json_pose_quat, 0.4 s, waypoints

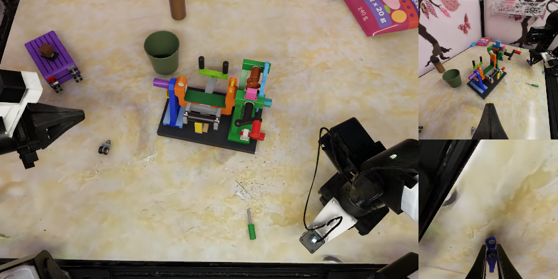R 144 -228 50, 0 -1 -100, 75 66 0, 16. L 250 230 233, 45 -84 -30, -88 -47 0, 0. Camera -2 12 712, 41 1 -91, 1 -100 -1
{"right": {"position": [0.144, -0.228, 0.050], "rotation": [0.001, 0.413, 0.911, -0.003], "gripper": 0.016}, "left": {"position": [0.250, 0.230, 0.233], "rotation": [0.305, 0.690, -0.416, 0.508], "gripper": 0.000}}

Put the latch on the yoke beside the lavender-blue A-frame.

{"right": {"position": [0.140, -0.229, 0.071], "rotation": [-0.002, 0.413, 0.911, -0.006], "gripper": 0.000}, "left": {"rotation": [0.306, 0.689, -0.416, 0.508]}}
